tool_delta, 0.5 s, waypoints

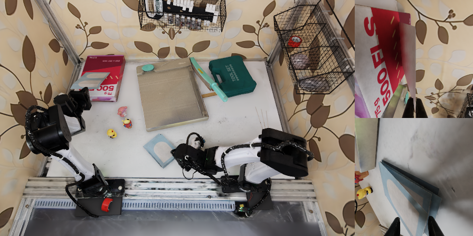R -28 872 315, -55 71 43, 50 70 -52, 30. L -451 782 607, 2 21 98, 1 -98 21, 1. Camera 919, -2 87 50, 100 2 0

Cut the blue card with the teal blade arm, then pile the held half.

R522474450476503489515 L440520496502468509499
